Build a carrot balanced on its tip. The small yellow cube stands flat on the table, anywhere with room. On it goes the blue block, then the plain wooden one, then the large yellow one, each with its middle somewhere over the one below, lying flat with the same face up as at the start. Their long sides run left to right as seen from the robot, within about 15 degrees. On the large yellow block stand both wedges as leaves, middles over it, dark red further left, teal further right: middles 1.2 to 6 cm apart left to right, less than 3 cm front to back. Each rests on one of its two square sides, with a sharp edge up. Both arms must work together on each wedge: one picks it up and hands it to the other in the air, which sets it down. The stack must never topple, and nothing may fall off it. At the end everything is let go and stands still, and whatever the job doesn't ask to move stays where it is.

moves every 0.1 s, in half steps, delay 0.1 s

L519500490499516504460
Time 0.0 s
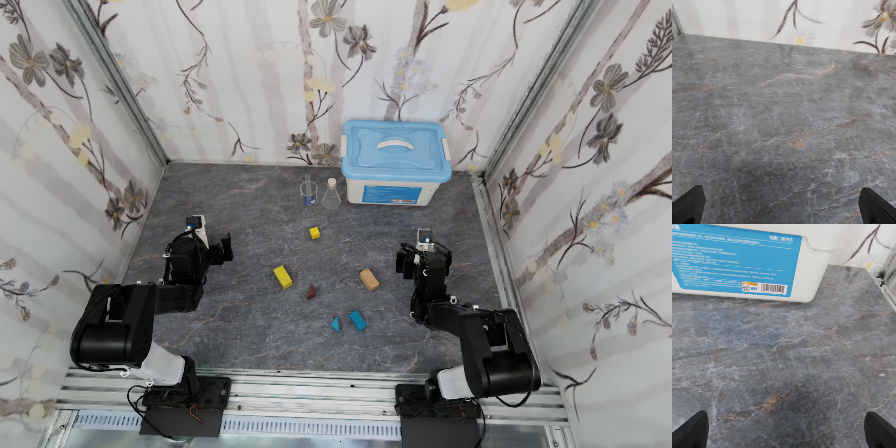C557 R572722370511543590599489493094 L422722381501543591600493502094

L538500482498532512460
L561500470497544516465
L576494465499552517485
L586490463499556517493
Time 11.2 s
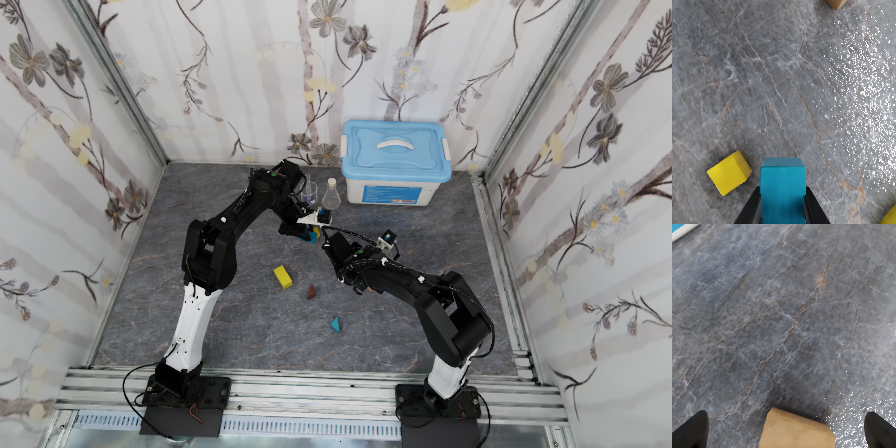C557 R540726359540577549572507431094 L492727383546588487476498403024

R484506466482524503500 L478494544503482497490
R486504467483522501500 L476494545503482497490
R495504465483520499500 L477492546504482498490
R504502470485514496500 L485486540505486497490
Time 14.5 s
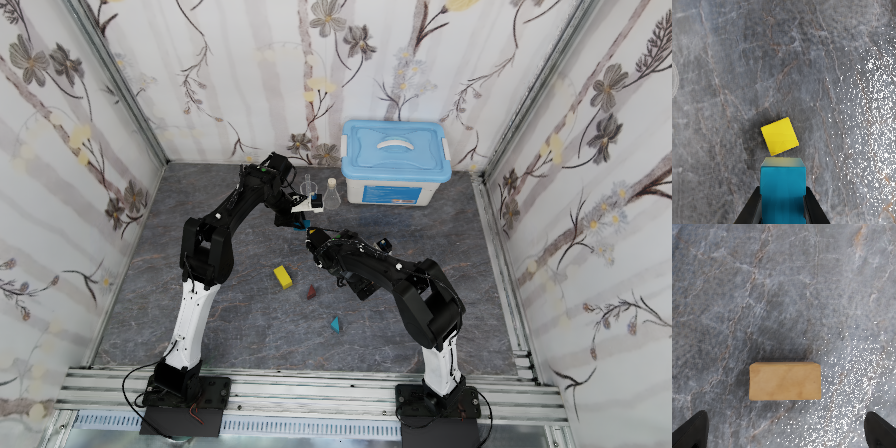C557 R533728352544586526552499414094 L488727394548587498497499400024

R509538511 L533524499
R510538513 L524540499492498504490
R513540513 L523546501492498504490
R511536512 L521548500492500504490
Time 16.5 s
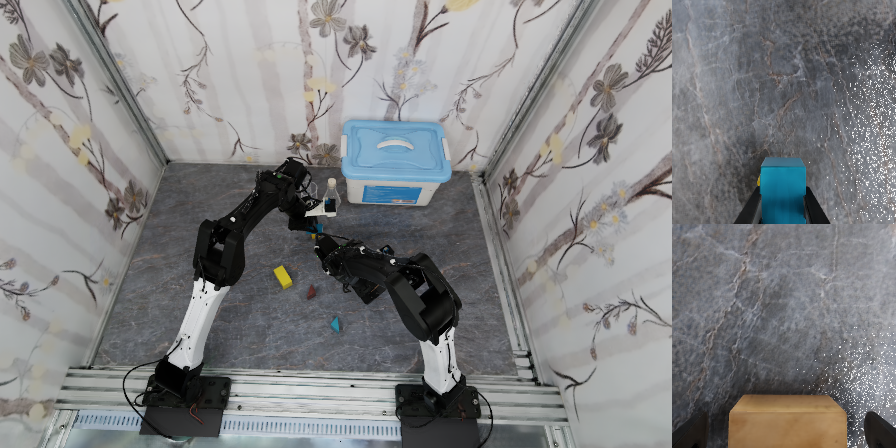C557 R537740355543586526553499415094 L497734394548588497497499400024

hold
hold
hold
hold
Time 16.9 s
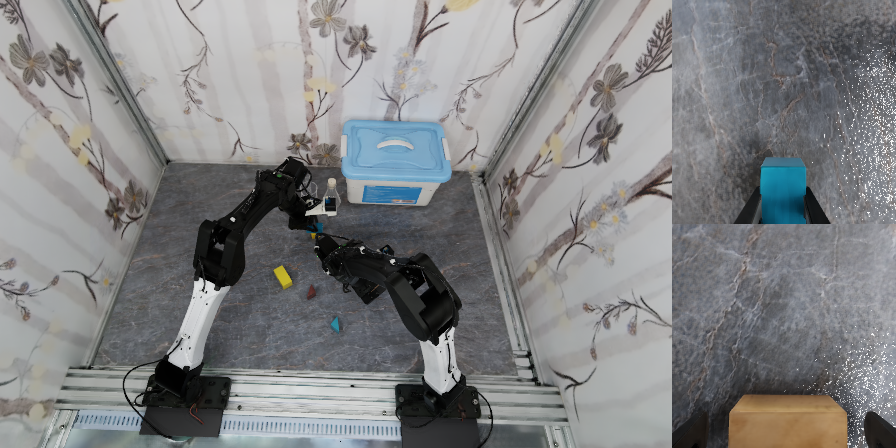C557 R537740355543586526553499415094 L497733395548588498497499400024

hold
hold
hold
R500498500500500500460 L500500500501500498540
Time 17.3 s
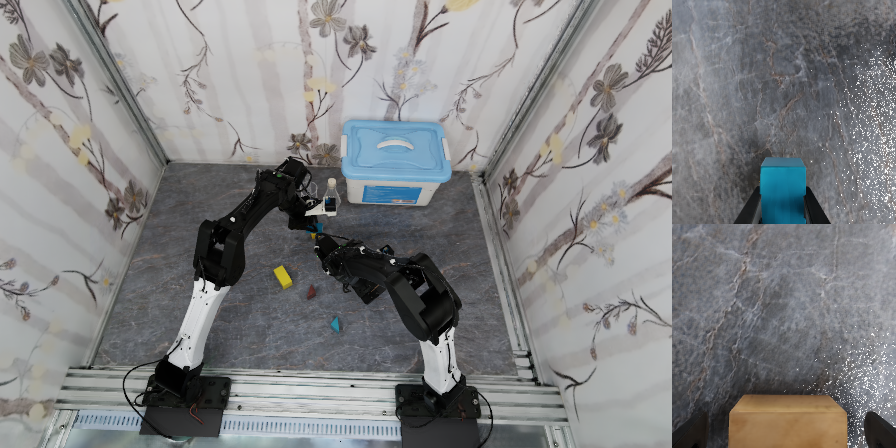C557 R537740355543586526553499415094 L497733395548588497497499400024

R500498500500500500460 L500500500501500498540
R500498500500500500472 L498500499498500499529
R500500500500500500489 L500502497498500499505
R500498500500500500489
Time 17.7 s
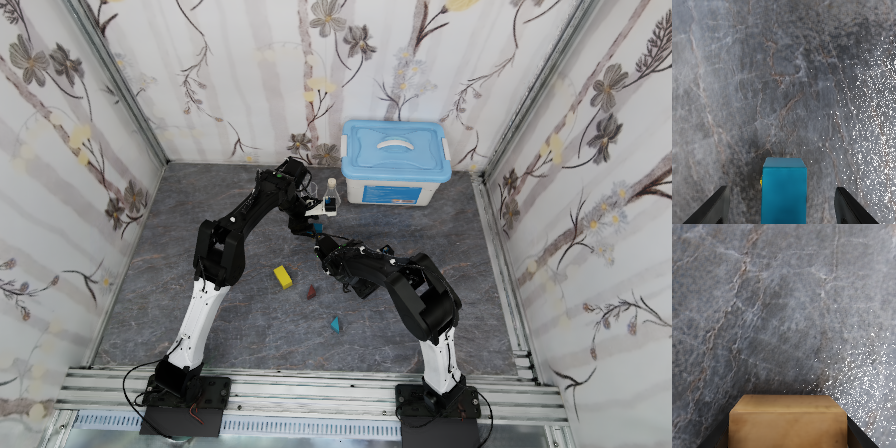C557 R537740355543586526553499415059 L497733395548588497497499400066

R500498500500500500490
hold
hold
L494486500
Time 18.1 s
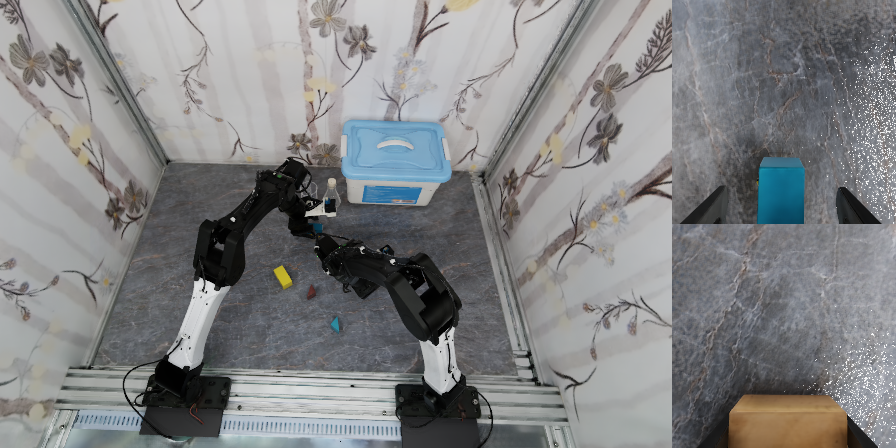C557 R537740355543586526553499415059 L496734394548588497497498400066

L489474501
L477454502
L470434501
L462414505
L456404505
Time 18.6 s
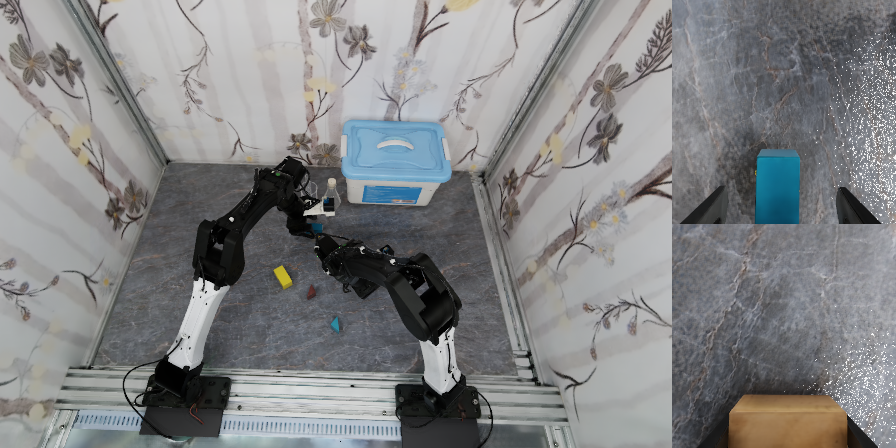C557 R537740355543586526553499415059 L494730394547588496497497400066

L449406489504494495500
L445412472504486495500
R499484502500488500490 L440428447502484494500
R499470502500476500490 L443430450511482491500
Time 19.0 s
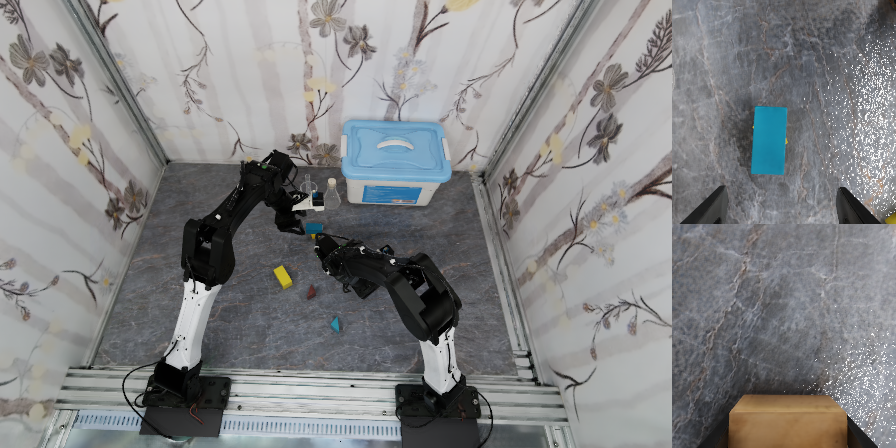C557 R537740355543586527554499416059 L485724389546588494501492400066

R496460502499470502490 L451438462516482490500
R479450516502466504490 L451448465517482489500
R459448531505462504490 L453454466516480490500
R448454537505462504490 L453460463515482492500
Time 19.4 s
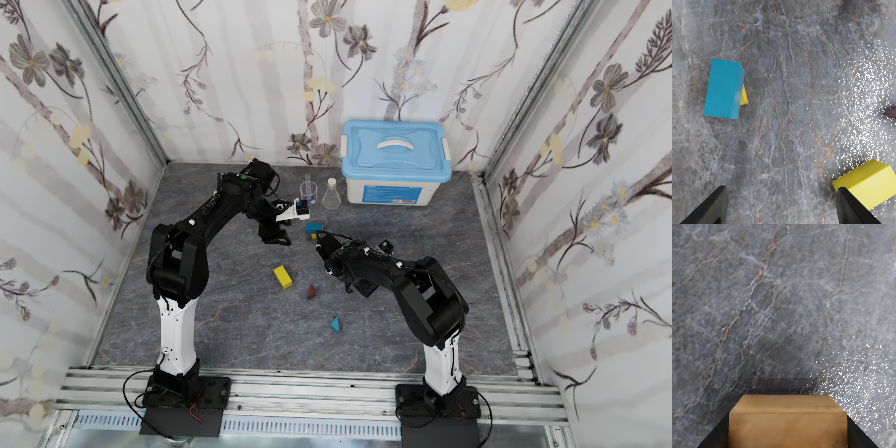C557 R536736355540586530565496424059 L476720378548588499509494401066

R433456548503462505490 L451458465515482492500
R421462554503460505490 L451458462515482492500
R415470554502460504490 L450460460515482492500
R415486549497458500490 L449462458514482493500
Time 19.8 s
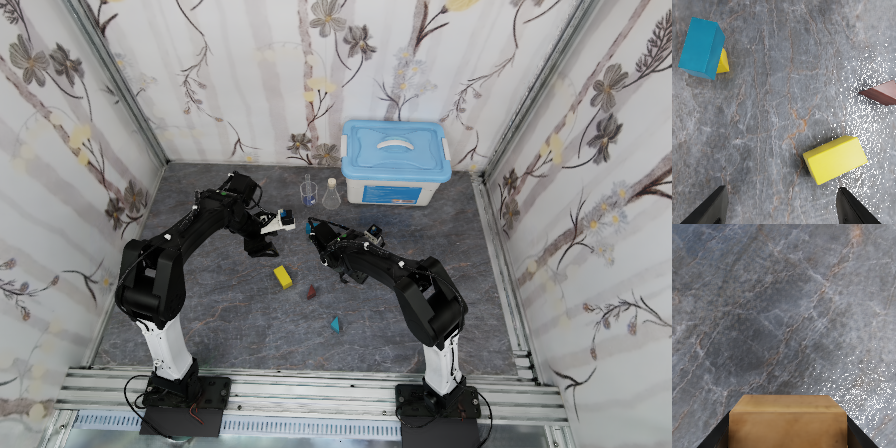C557 R529729363533586539576500435059 L468719370549587504516495401066

R416492547496458499490 L448462456512482492500
R416490544496458502490 L449466455512482492500
R413486545496458502490 L451468456511482493500
R412484546496458502490 L455470457509482492500
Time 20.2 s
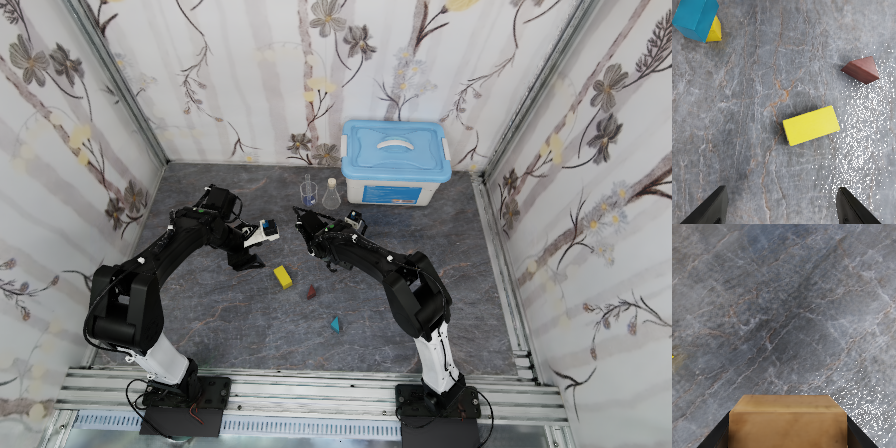C557 R516726373526586545588499452059 L458716359550586511526498403066

R413486545496458502490 L461470462509484492500
R434494526495468503490 L474476478508488494500
R443498518495470503490 L483478486508488494500
R446498518495470503490 L488480490507488495500
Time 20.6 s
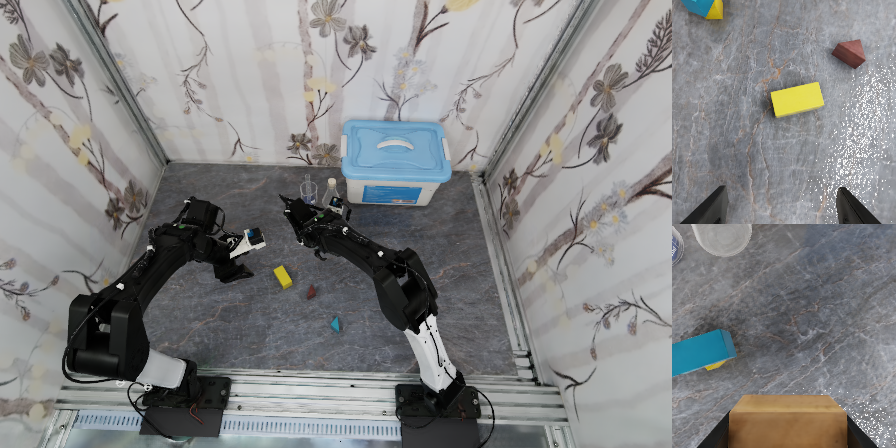C557 R508724379520586547594497465059 L453715354550585516532499405066

R441496521498470506490 L486482488505488494500
R444496521498472506490 L486478491507488495500
R449496517498476506490 L488480495507490495500
R457498511499482507490 L493482499507492495500
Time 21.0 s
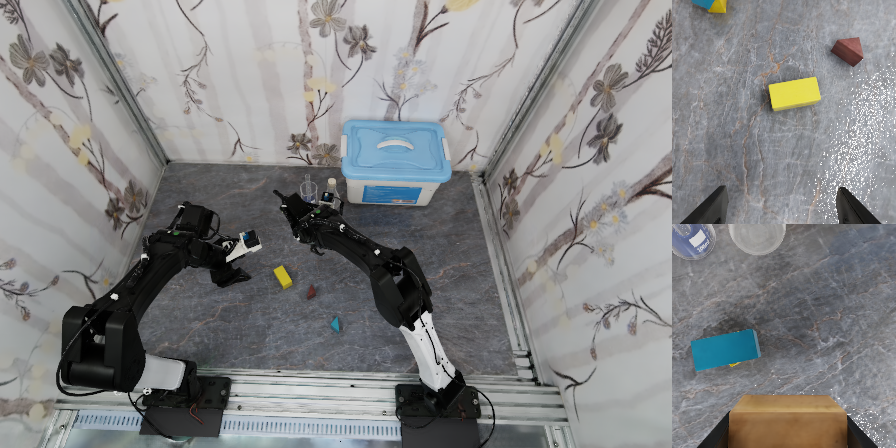C557 R503723382515586548597496476059 L451715351550584519537499407066

R462500508499480507490 L495482503505494497500
R464502506499478507490 L498482506505496497500
R460500511499476507490 L498482506505496497500
R456498515501476508490 L498482506505496497500
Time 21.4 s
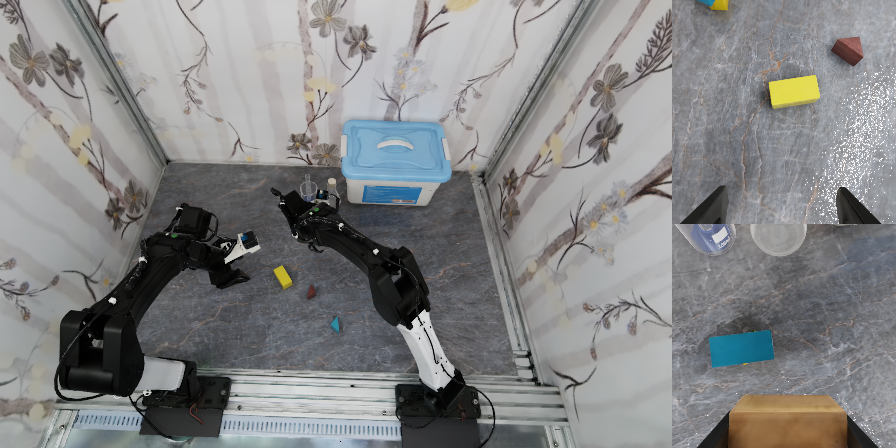C557 R501723383513587547599494484059 L451715351550584519538499407066

R455496520502474510490 L498482506505496497500
R458496519504478511490 L499484504507498498500
R463496516504484511490 L502488504505498497500
R466496513504490511490 L502492504
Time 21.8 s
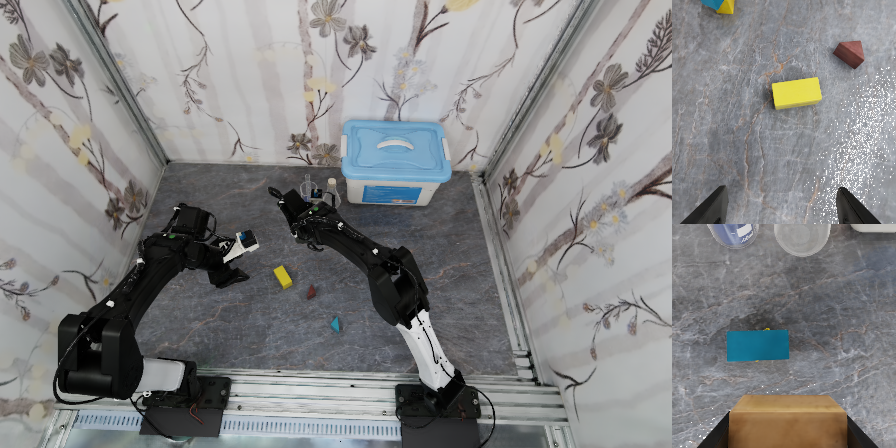C557 R499722383509588547600494493059 L451713351551583522539501408066

R468496513504494511490
R468496513504494511490
R471498512504494511490
R477500509502496510490
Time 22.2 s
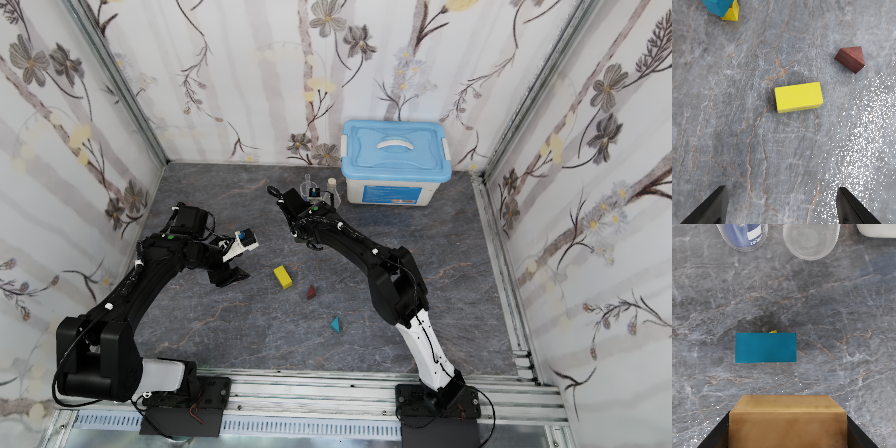C557 R498722384506588548600496495059 L451712351551583523539501408066

R484498507502498507490
R491498505
R495498503
hold
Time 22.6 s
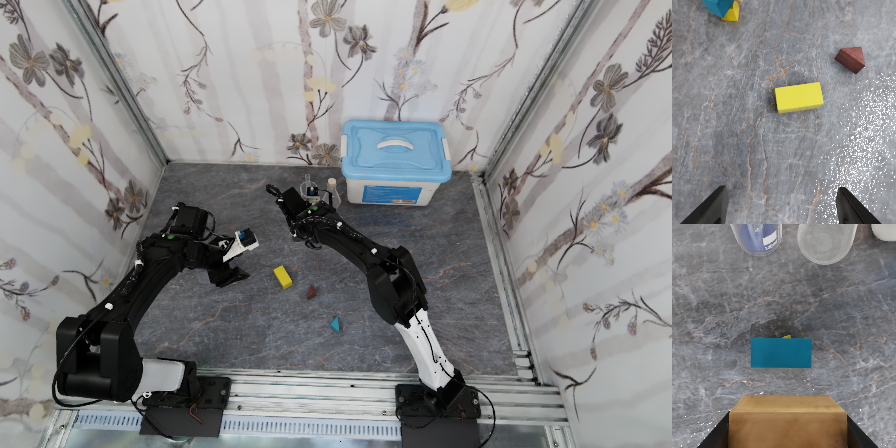C557 R496722385503587549600499496059 L451712351551583523539501408066

hold
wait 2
R500500513
R499500526
R500502537
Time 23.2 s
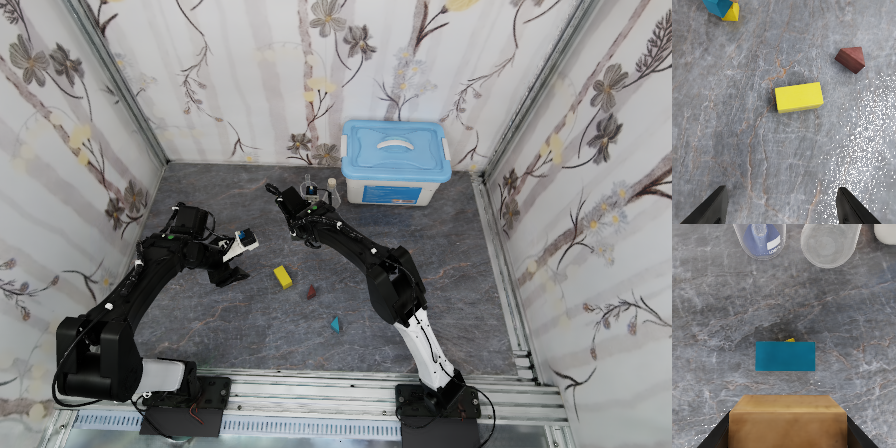C557 R494722387502587550600500496059 L451712351551583523539501408066

R506506534
R512508520495500496490
R514512514494500495490
R509512511494498495490
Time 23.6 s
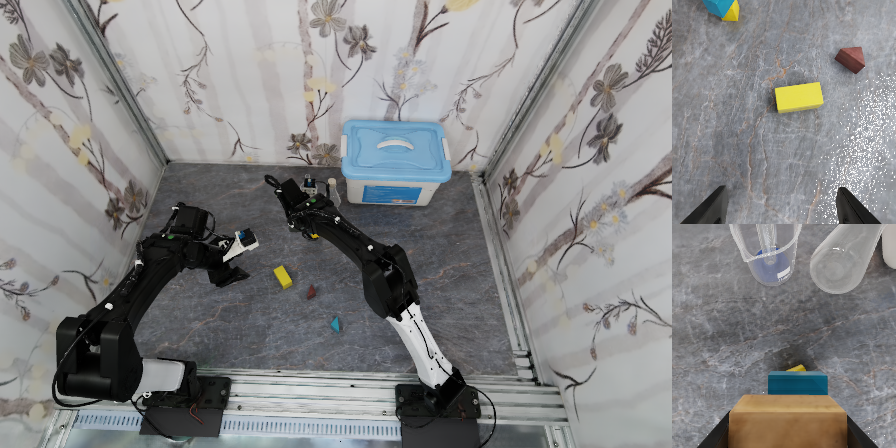C557 R494722393502586551600501495059 L451712351551583523539501408066

R506510515495498496490
R508510506495498496490
R512516502494500495490
R511518496494500495490
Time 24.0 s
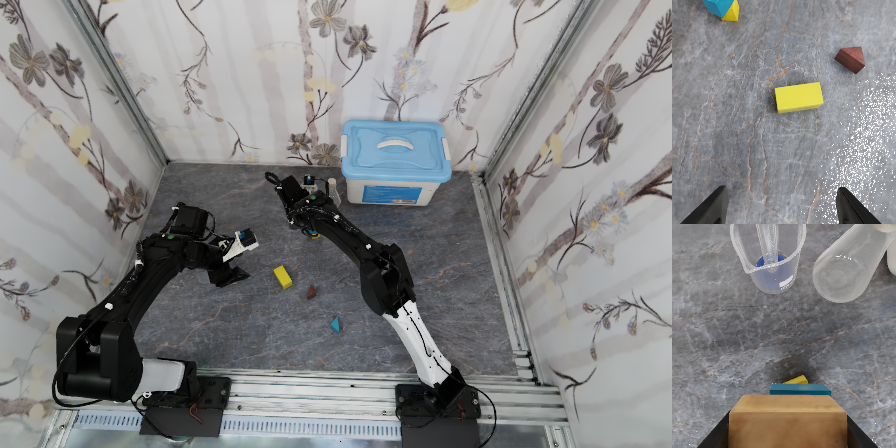C557 R493723396502586551600501496059 L451712351551583523539501408066

R508522496
R508524496
R508524496
R508522496
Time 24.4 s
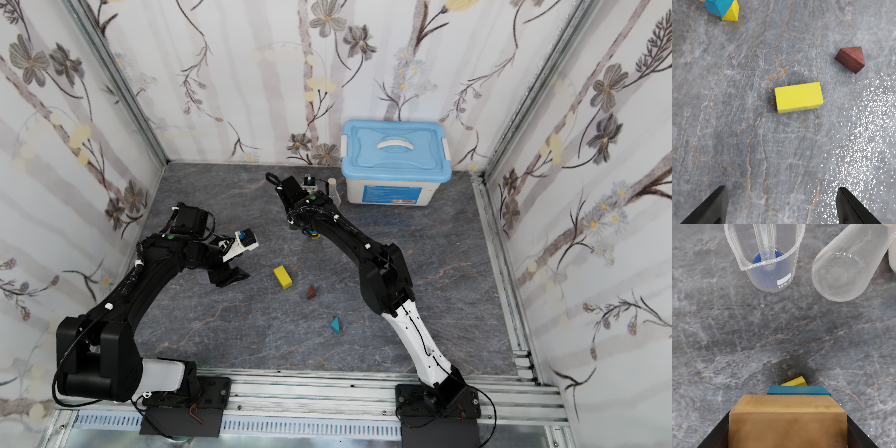C557 R493724396502587550600500496059 L451712351551583523539501408067

R508520496
R509520495
R509520495
R509520495
R509520495
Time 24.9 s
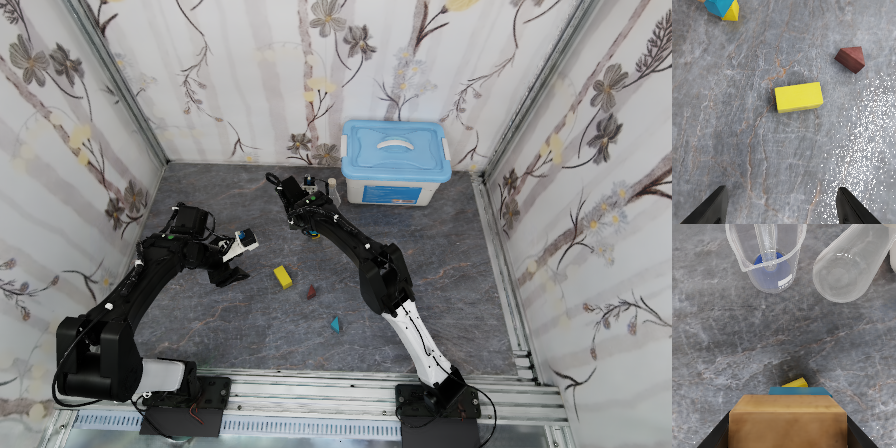C557 R493724396502587550600500496059 L451712351551583523539501408067

R508518496
R507512498
R503504500
hold
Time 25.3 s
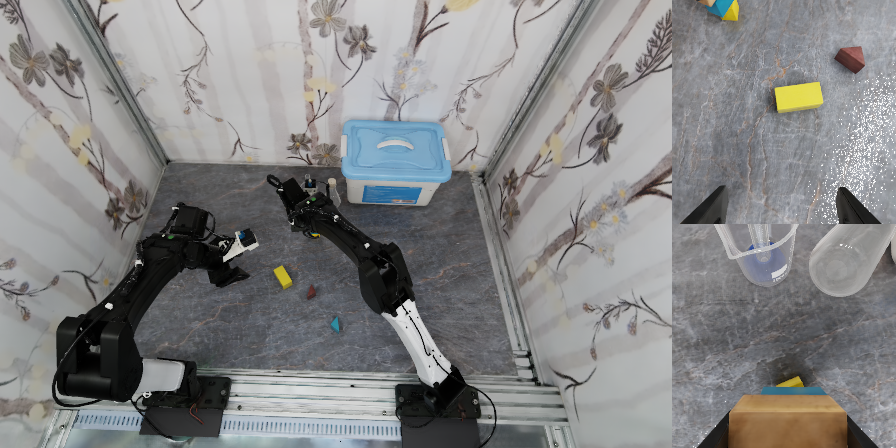C557 R494727396503587548600498496059 L451712351551583523539501408067

hold
hold
R498498499502500501535 L500500500500500500527
R498498499502500501535 L500500500500500500527
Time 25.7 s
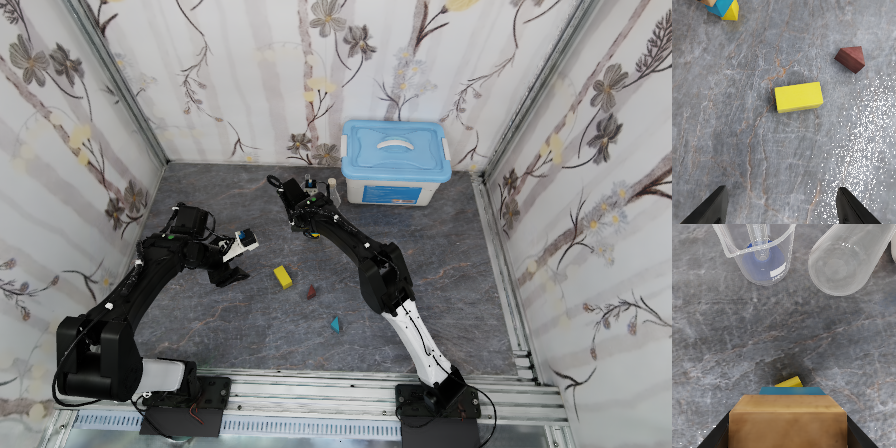C557 R494727396503587548600498496070 L451712351551583523539501408079

R498498499500500500523 L500500500500500500515
R500492500
R499490502
R497490500
R498478493
R497468487
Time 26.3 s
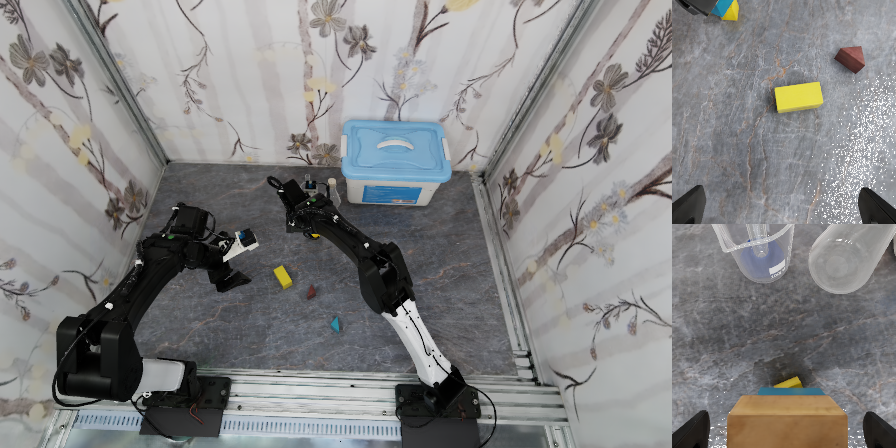C557 R494728395503588548600498496093 L451712351551583523539501408094

R501450477
R502430470
R500408463
R495388459506500505500
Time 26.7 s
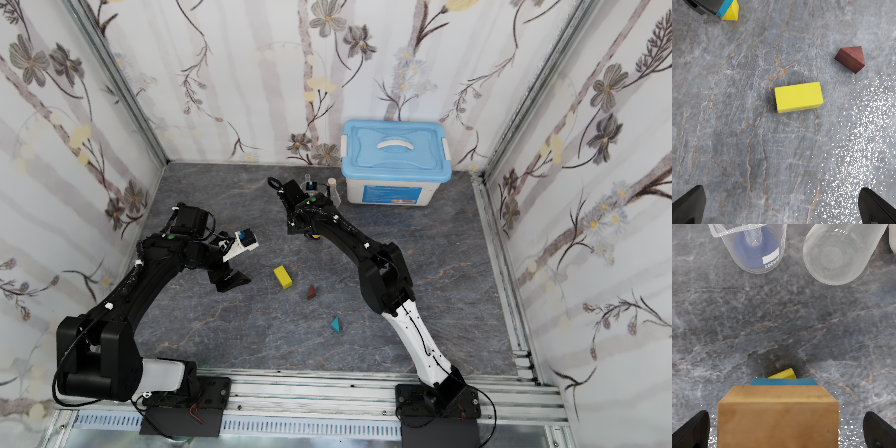C557 R495726392505589545600496496093 L451712351551583523539501408094

R498392446513500506500
R504408436516500506500
R517446420517500504500 L510510501499498502500
R516474422520500504500 L522518502497496503500
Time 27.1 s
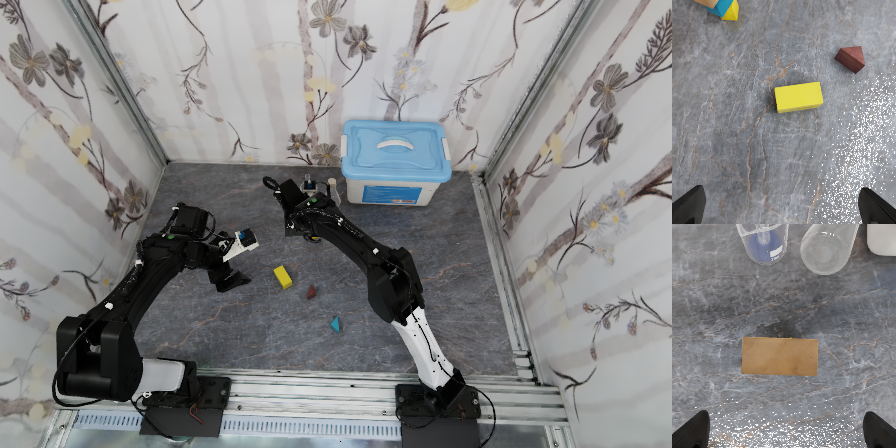C557 R496715382503588548600497499093 L451712351551583523540500408094

R514490433522500505500 L529524503498492506500
R510492438522502508500 L539530507498492506500
R509488440524502509500 L544534513499488507500
R510484441525502511500 L544536516499486507500
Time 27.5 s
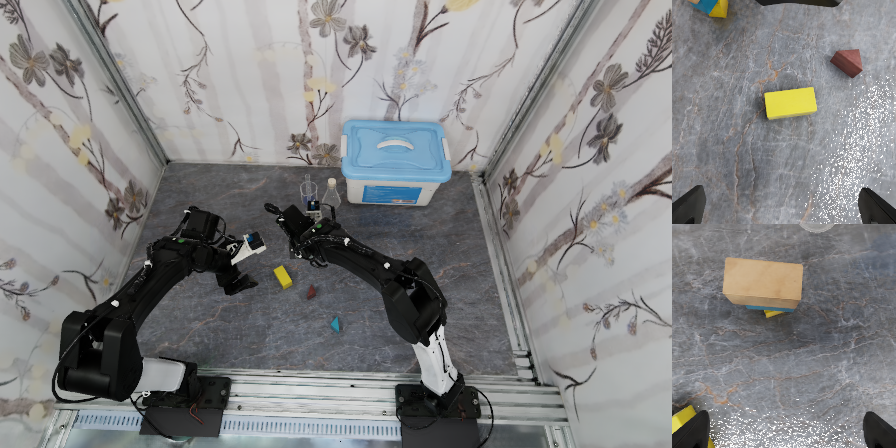C557 R499719368503586551600495502093 L457717350550584520541498409094

R510484438525502511500 L547536519501484508500
R511486437525502511500 L547536521502484510500
R513490438524504509500 L546534523504484508500
R514492436522504508500 L536528522504484508500
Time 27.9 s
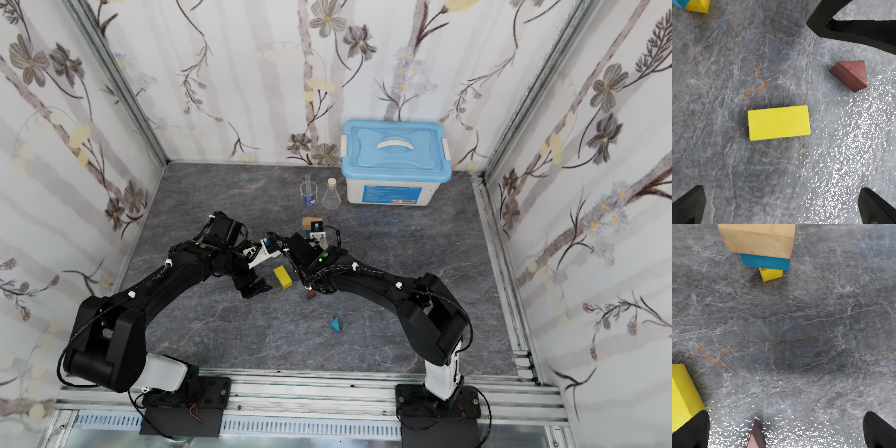C557 R502721355501583556600496505093 L465724351547586520544496410094

R517494436522504508500 L529522522502482507500
R520494436522504508500 L523516522505484507500
R521496434521504510500 L516508518505488504500
R521496431521504510500 L509500518506490505500
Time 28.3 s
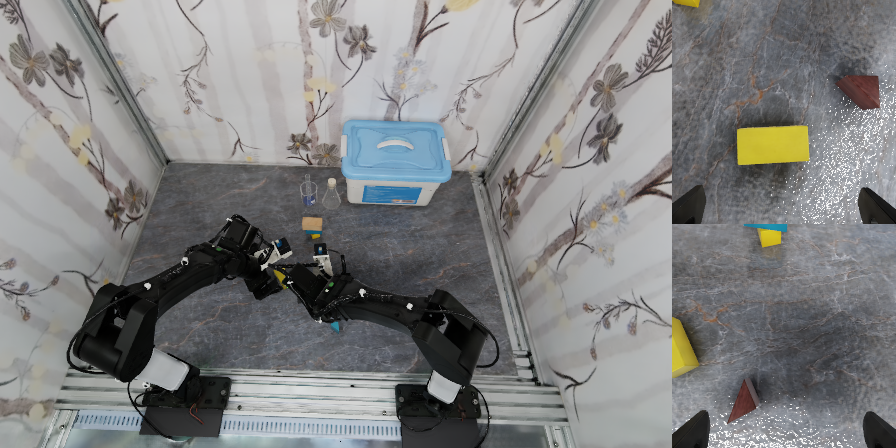C557 R504724342499579561600496507093 L469728352544588521549496413094

R521498434519506508500 L503496515506494502500
R522500433520506507500 L504496511505496504500
R525504432520506507500 L502496510506498502500
R530504434520506507500 L502496510506498502500
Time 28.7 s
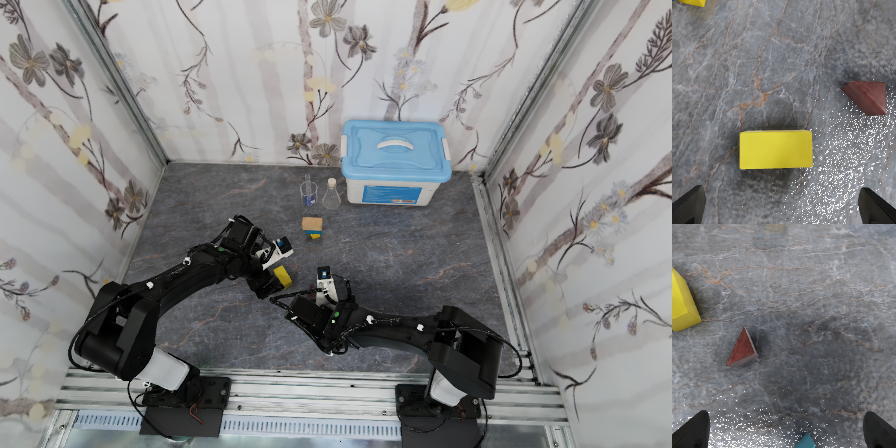C557 R506726329496575566599496510093 L469728352543588522551497414094

R529502441519508508500 L504496508
R524496455518508507500 L503496505
R525496467518508507500 L502498504
R526496475515508504500 L500498503
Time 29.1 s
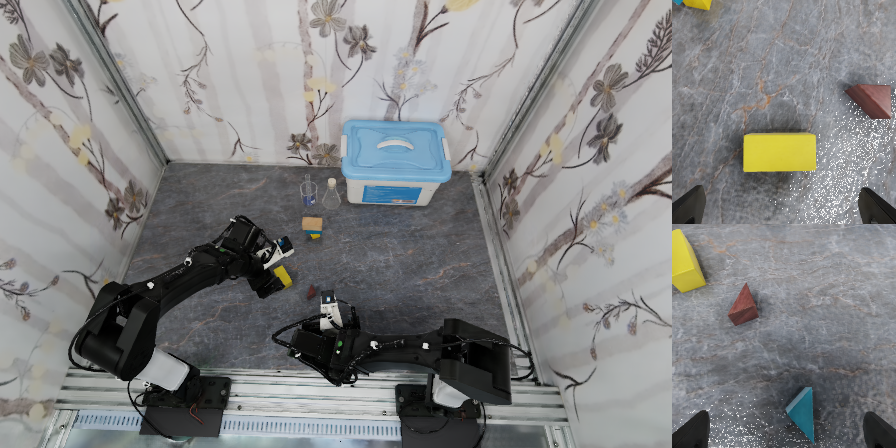C557 R507728319493572569599498512093 L470728353542588524552499414094

R528496479513508503500
R523492491512508502500
R523492491512506502500
R525494492513506500500
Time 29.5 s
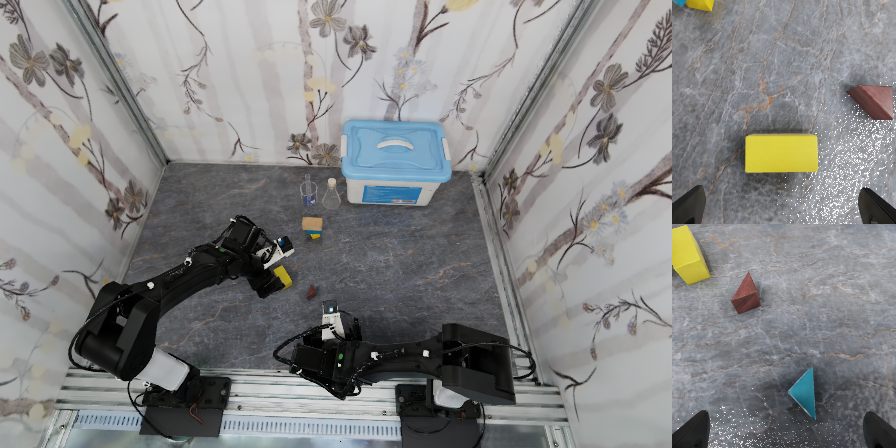C557 R508728316492569572599500510093 L470728353542588524552499414094

R526496488511504499500
R526496488513504497500
R527498489513504497500
R526496493513504497500
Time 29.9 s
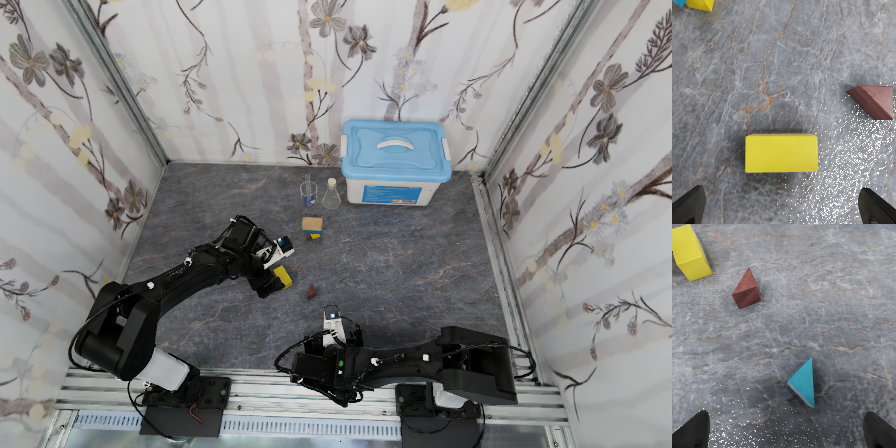C557 R508729313491568573599501511093 L470728353542588524552499414094

R525496498510504498500
R523494504510504498500
R522494505508504496500
R522494505508504496500
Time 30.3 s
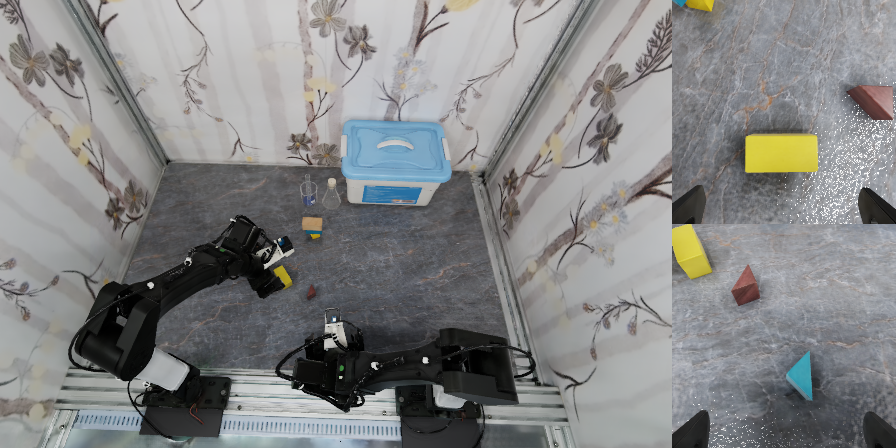C557 R509729312491567574599501511093 L470728353542588524552499414094

R520494504508502496500
R519494503507502498500
R512494502
R504496501
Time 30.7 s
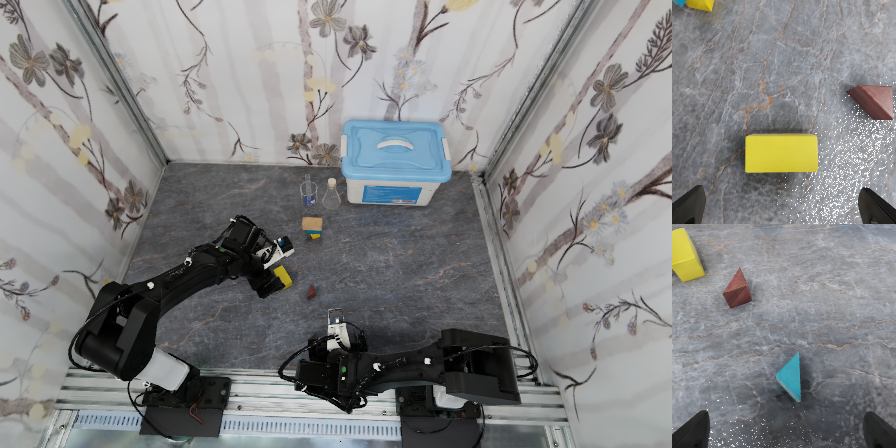C557 R511728313493565576600500510093 L470728353542588524552499414094

hold
hold
hold
hold
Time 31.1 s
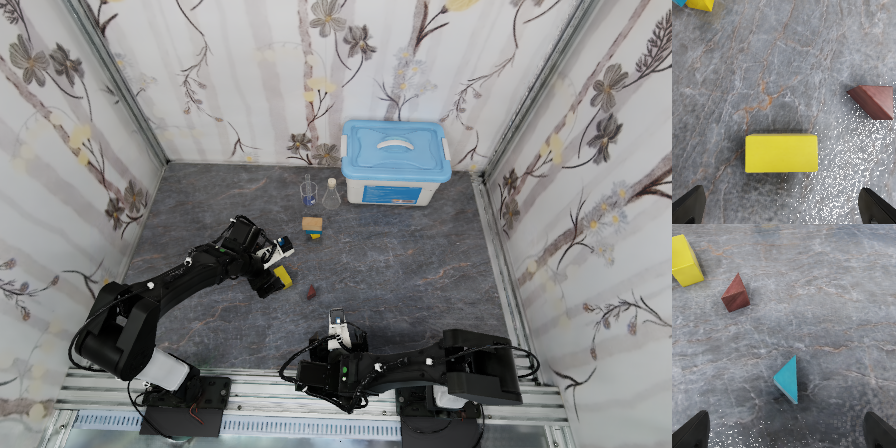C557 R512728313493564577600500509093 L470728353542588524552499414094

L508516506
L514532509
L514534509
L515540504499498502500
L513540503
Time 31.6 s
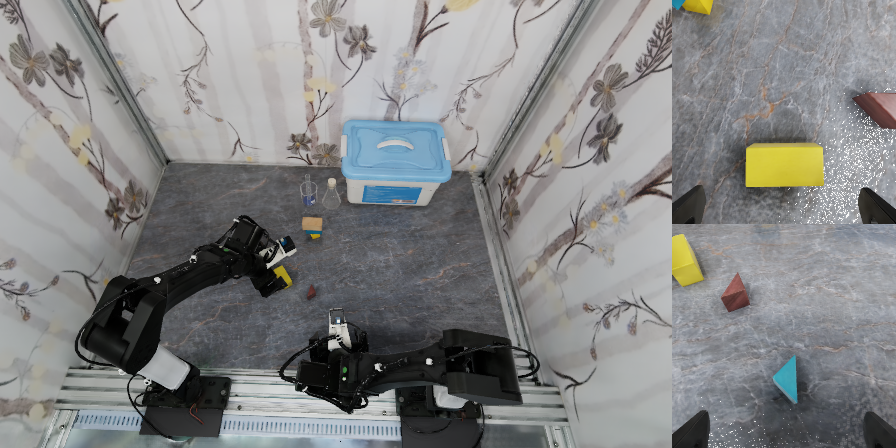C557 R512728313493564577600500509093 L471730355543587525551499414094

L512542502
L506540502
L502534501497496503500
L502530501
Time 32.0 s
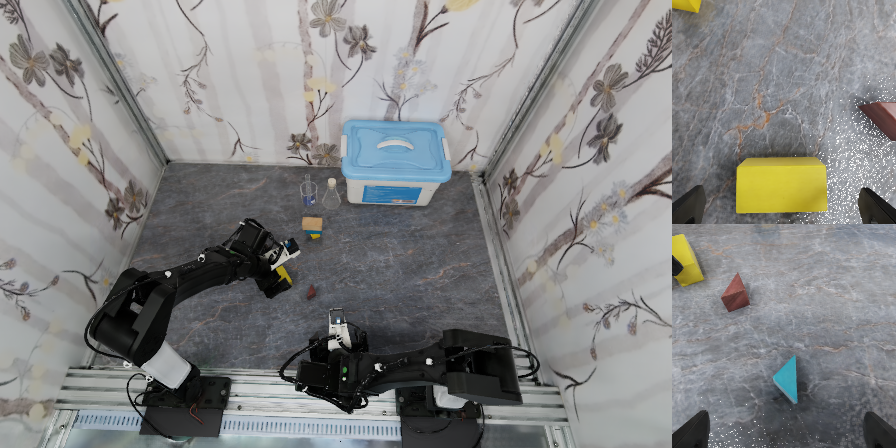C557 R512728313493564577600500509093 L473735356543587525551499414094

L503532500
L503534497
L501536496497496503500
L498530496499496504500
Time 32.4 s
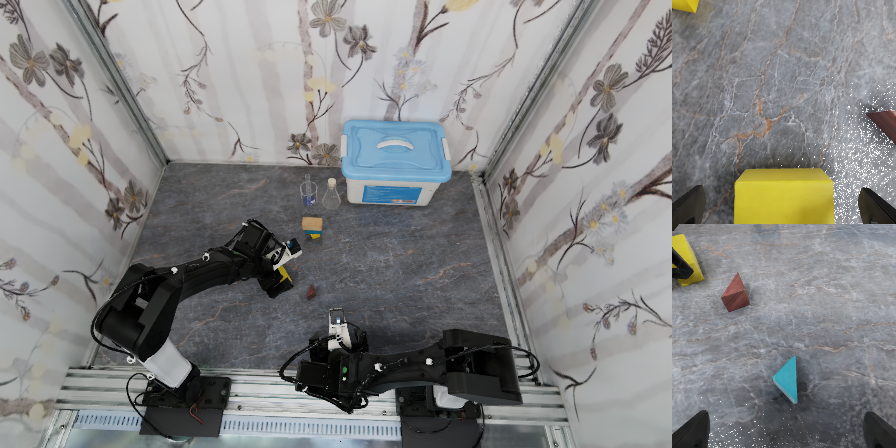C557 R512728313493564577600500509093 L475737357543587525552499414094

L498524496499496504500
L498518496
L495518493
L494518492496498505500
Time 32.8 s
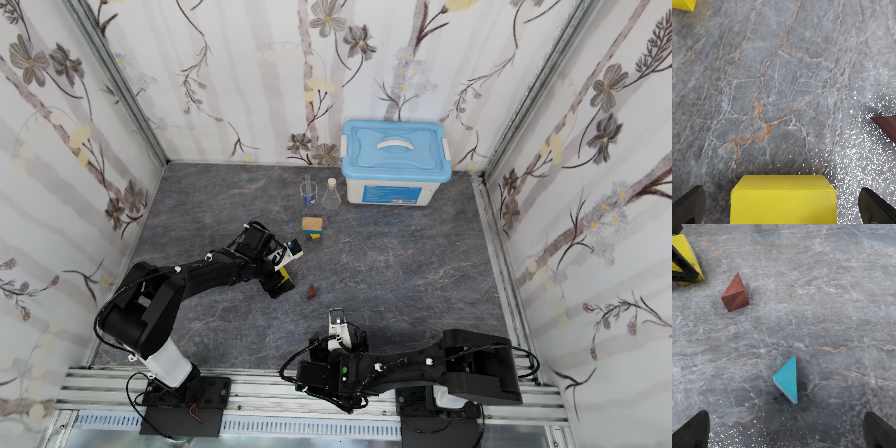C557 R512728313493564577600500509093 L475738357543586526552500415094

L494518492496498505500
L494516492496498505500
L497512495
L497504497
